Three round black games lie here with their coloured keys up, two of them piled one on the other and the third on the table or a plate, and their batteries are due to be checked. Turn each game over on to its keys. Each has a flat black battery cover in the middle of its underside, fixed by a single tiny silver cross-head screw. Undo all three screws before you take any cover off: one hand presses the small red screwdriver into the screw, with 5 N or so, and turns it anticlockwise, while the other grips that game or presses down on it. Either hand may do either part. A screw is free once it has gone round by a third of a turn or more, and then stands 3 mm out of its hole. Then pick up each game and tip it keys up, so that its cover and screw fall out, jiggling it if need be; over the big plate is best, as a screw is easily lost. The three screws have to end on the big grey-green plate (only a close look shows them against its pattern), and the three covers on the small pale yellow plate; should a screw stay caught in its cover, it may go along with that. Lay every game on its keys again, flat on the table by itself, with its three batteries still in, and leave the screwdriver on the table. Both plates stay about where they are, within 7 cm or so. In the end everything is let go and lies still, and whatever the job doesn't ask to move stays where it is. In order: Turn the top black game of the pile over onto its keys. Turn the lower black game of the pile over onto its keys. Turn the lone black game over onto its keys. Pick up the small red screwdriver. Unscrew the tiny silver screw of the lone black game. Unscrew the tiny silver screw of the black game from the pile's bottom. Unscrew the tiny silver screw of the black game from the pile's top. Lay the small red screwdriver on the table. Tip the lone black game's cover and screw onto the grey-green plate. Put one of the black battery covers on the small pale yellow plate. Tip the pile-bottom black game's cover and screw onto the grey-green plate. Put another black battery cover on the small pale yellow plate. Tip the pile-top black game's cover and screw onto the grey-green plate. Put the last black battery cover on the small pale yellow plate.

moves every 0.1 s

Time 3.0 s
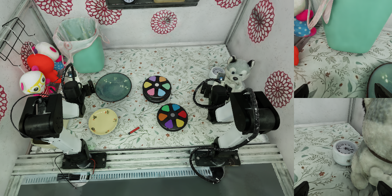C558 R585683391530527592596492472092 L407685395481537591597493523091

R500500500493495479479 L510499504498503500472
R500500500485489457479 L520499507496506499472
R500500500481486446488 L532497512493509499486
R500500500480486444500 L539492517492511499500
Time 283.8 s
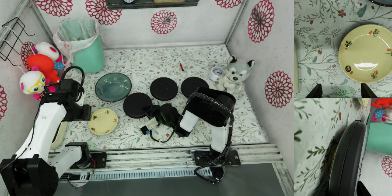C558 R493705357430543556464410524035 L421680341499598522600500504054

R496489502503499504490
R496490502503500504490
R496490501503500504490
R496490501503500503490
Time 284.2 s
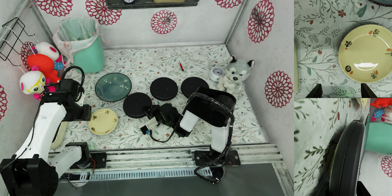C558 R493705357429543556464410524034 L421680341499598522600500504054

R497491502502500503490
R497492501502499503490
R497493501502499503490
R498494501
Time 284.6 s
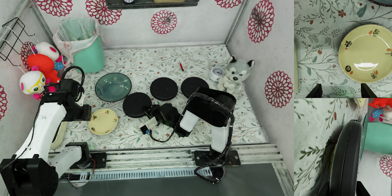C558 R493704357429541557465409523033 L421680341499598522600500504054

R498495501
R499496501
R499497500
R499498500
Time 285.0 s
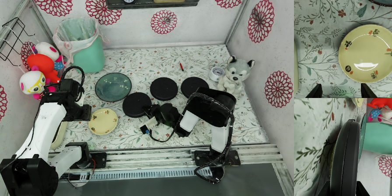C558 R492703357428540557466408522032 L421680341499598522600500504054

R499498500
hold
hold
hold
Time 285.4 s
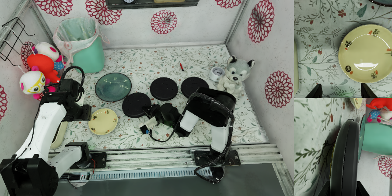C558 R492703357428540556467408522031 L421680341499598522600500504054

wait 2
R503499498
R506498495
R507494495
R507491495
R505487498
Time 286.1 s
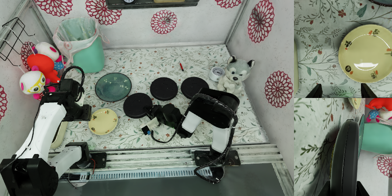C558 R494701356427539557467408521031 L421680341499598522600500504054

R503485498
R503485499
R503486498498501497490
R502481499498501497490
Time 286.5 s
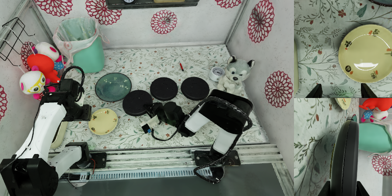C558 R494695355426537557469407520031 L421680341499598522600500504054

R501476500498501497490
R493469507
R485463512500501499490
R474473518
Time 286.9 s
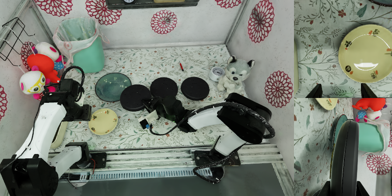C558 R491683358426535557470406519031 L421680341499598522600500504054

R469485521500501499490
R465495522500502499490
R473504516
R472503517500502499490
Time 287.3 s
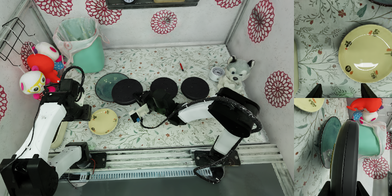C558 R482680363425534557471406518031 L421680341499598522600500504054

R469499520501502501490
R461495526502502503490
R469494521502502503490
R468493520503502504490
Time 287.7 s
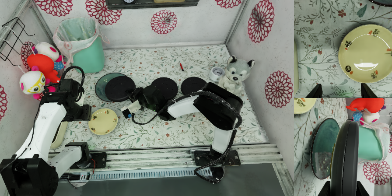C558 R472682370425533557471406517031 L421680341499598522600500504054

R466492521503503504490
R459492525504503505490
R467492520503503505490
R471492519503503505490
